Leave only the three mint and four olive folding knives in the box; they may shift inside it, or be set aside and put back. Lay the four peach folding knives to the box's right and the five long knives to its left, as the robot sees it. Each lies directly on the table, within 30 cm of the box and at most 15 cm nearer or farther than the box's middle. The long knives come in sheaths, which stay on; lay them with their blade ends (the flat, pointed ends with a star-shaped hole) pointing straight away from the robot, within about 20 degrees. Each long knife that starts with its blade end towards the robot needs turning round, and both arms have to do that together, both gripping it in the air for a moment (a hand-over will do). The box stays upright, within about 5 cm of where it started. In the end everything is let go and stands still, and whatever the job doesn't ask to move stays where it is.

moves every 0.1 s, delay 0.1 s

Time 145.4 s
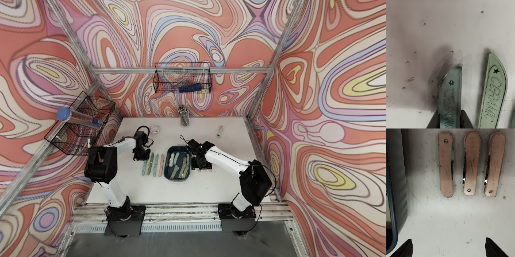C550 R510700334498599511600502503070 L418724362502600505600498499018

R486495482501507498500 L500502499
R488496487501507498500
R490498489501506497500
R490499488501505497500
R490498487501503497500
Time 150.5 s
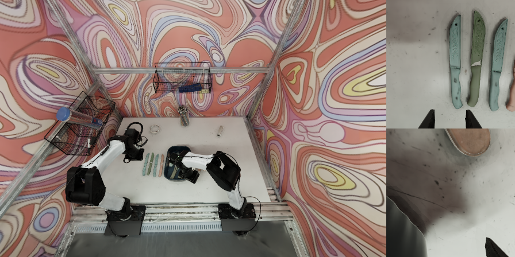C550 R496721326511599492587486452070 L416701352500599512600500499030

R507503513
R507503517
R506503522500499497500
R506503525501499497500
R507502527501498496500
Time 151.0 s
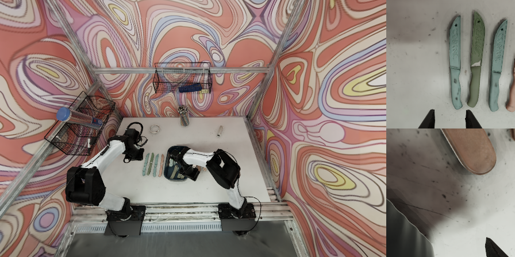C550 R497721331510599490586487451070 L416701352500599512600500499030

R508502527501498496500
R507503528502497496500
R506503529502497497500
R506503530503497497500
R505503531503498497500
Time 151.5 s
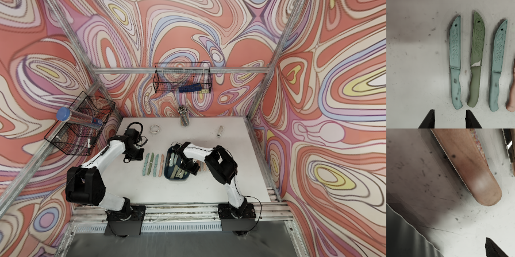C550 R498721339511599488586485452070 L416701352500599512600500499030

R505504532504498497500
R505504532503497497500
R505504531503497497500
R504504532503497498500
R504504531503497498500
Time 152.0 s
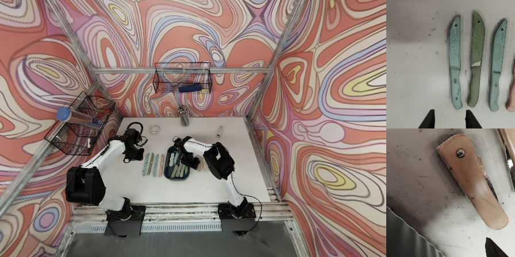C550 R498720348511599488586485451070 L416701352500599512600500499030

R504504531503497498500
R504504529503497497500
R504504527503497497500
R503504522503497497500
R501500516503497498500
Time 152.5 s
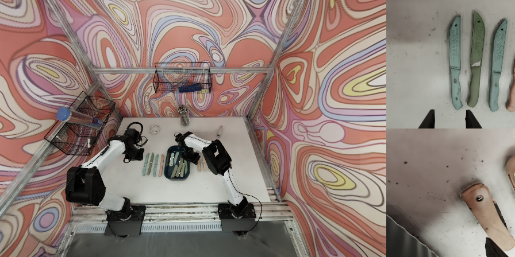C550 R499722357512599489586484451070 L416701352500599512600500499030

R500498513503497498500
R500498512502497498500
R500498512502498499500
R500498512
R501498509
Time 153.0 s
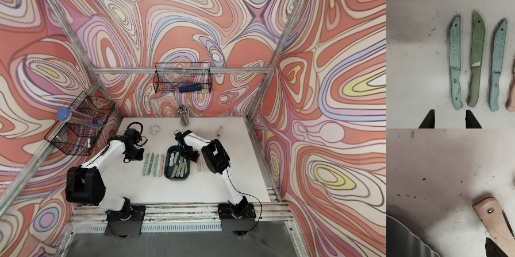C550 R498722360512599490586485451070 L416701352500599512600500499030

R501498507501498498500
R502498505501497498500
R502498504501497498500
R500486505502497499500
R498475505502497499500
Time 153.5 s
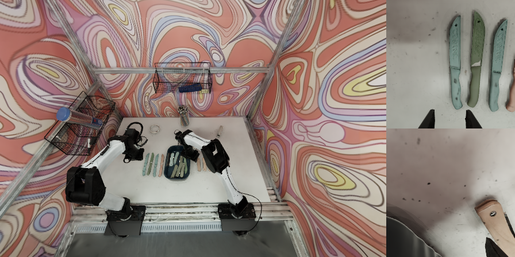C550 R498722361512599490586485451070 L416701352500599512600500499030

R496462504503498500500
R496453502503498500500
R498451499503498500500
R496446499505495500500
R493446497506492500500
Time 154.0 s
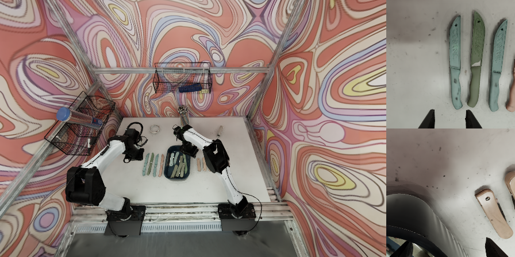C550 R495710364510599493587488451070 L416701352500599512600500499030

R492448495507490500500
R489460493509485498460
R488470492511480497460
R487478493513478497474
R487481496514478498494
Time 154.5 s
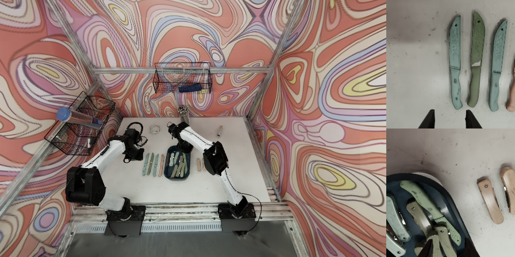C550 R490702361513599502593489466028 L416701352500599512600500499030

R489483500513481499500
R489484505513484500500
R489485506513485501500
R489485505512486501500
R489483504511487501500
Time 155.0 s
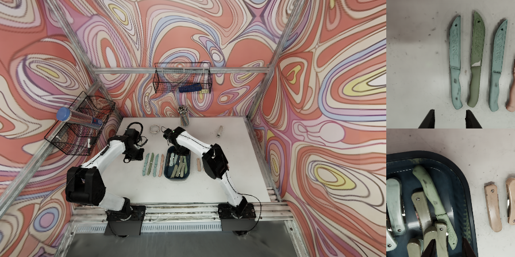C550 R487703360516598513598487484026 L416701352500599512600500499030

R488481504511488502500
R489482504511489502500
R492482503509492502500
R493481504508494503500
R495481504507496503500
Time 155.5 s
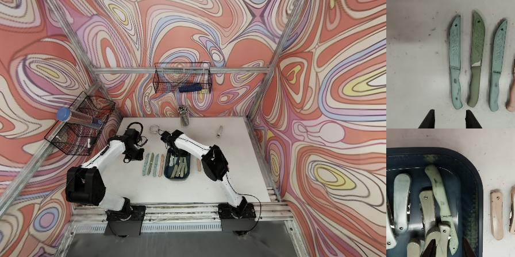C550 R485703360515597519599486493026 L416701352500599512600500499030

R496481504506497503500
R496481503506498503500
R496481502506498503500
R497483502505498503500
R497489501503498502500
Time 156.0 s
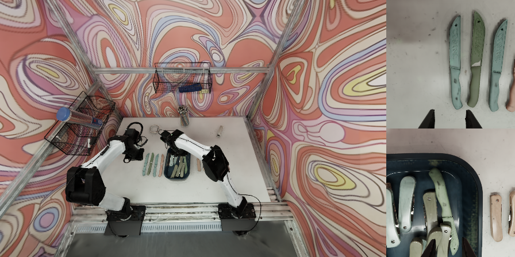C550 R484699360512596524599489494026 L416701352500599512600500499030

R499497501
R500504500
R500505500
R500505500
R500504499
R500504500
R500504500
R500504499
R500504499
R500504499
R501511504499498501500
R502518509499495502500
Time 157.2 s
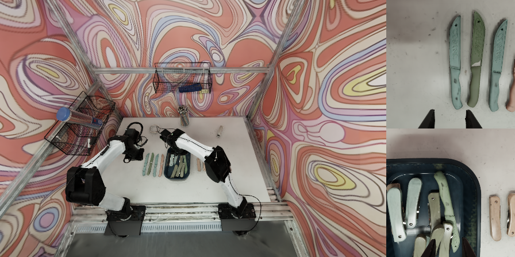C550 R484698361511596526599490496026 L416701352500599512600500499030

R502528517499490504500
R499531524500486508500
R497523525501488509500
R493524525502488510500
R488525524502488510500
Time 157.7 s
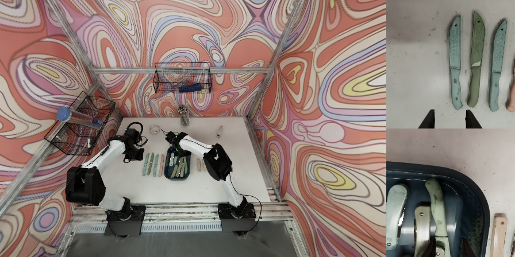C550 R488710366507597524599491507026 L416701352500599512600500499030

R489523519501491509500
R489525515500493507500
R492526514500496505500
R493522511500498505500
R494518509500499504500
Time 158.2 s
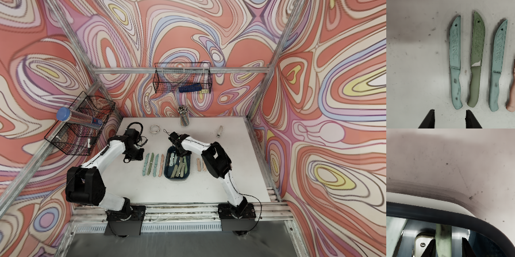C550 R485720370501597525599495516026 L416701352500599512600500499030

R495513507500500504500
R497512507500500503500
R499511504
R500508503
R500505501
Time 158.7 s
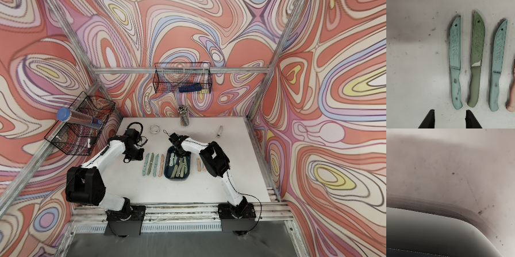C550 R484723372499596527599496516026 L416701352500599512600500499030

R500505501
R500505501
R500505501
R500504501
R500504500
R500504500499500501474
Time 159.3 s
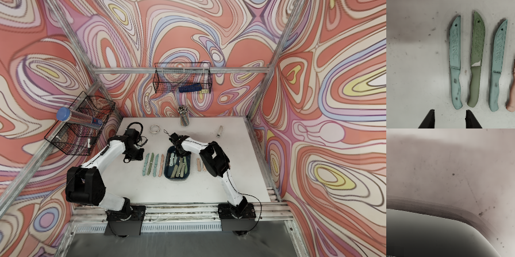C550 R484723372499596526599497516025 L416701352500599512600500499030

R500504500499500501474
R502504500499500500482
R502503500499500500482
R502503500499501500482
R500499499502500500490
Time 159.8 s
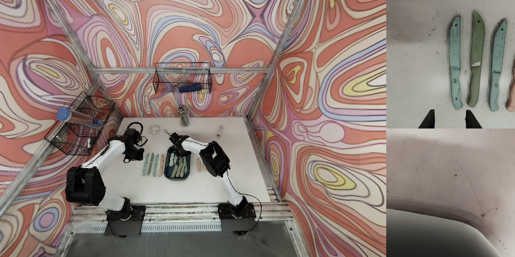C550 R484723372497597526599499517018 L416701352500599512600500499030

R499494498506499501490
R497487497511497502490
R495479496516496502490
R493470495520494502490
R488462493524491503490
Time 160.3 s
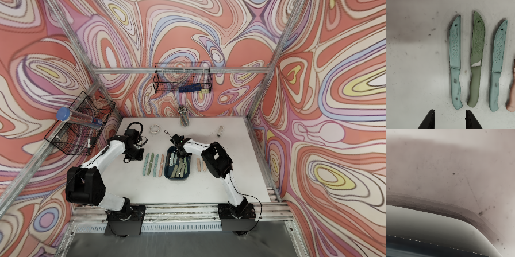C550 R485723370494594534598499519018 L416701352500599512600500499030

R484455494526489505490
R481449498528488507490
R482447501529490510490
R484445501529491511490
R487446499529492512490
